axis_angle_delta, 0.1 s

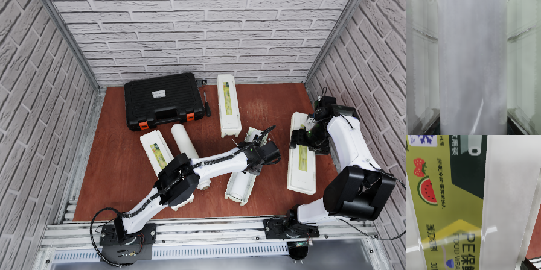R 265 -369 145, 5 -1 -100, -29 -96 0, 88. L 252 -168 48, 37 -16 -92, -42 -91 -1, 55. Camera -98 44 878, 51 -3 -86, -4 -100 1

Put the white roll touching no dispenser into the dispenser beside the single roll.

right position: 0.0 0.0 0.0; gripper: 4.7
left position: 0.0 0.0 -0.1; rotation: 0.84 0.54 0.00 0.6; gripper: 7.0
